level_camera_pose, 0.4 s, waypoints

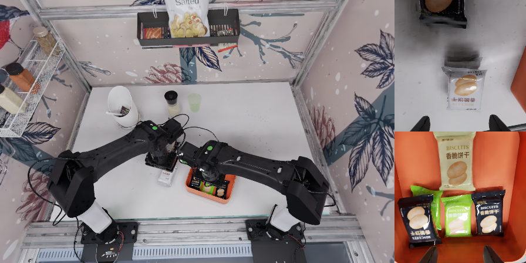R 36 769 260, 5 99 11, 93 -1 -36, 47. L -146 775 310, -2 100 -3, 95 1 -30, 60. Camera 866, -2 85 52, 100 2 0
R509692315505599511593499464047 L463694328498600497595501470060

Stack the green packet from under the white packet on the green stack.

R509691316505599513593500463046 L462690330499600498594500467060
